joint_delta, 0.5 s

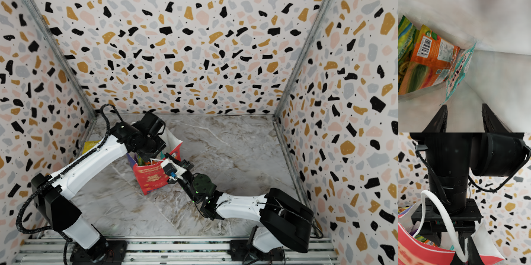R joints 60 84 35 60 19 -29, 260 35 286, 75 64 19, 52 -74 43, 4. L joints -36 96 94 -65 -6 -79, 326 88 219, 39 -16 -91, 62 -69 38, 41. Camera -126 -71 888, 64 -1 -77, -1 -100 1

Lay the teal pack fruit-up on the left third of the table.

R500500500500500500498 L538448332671587784501
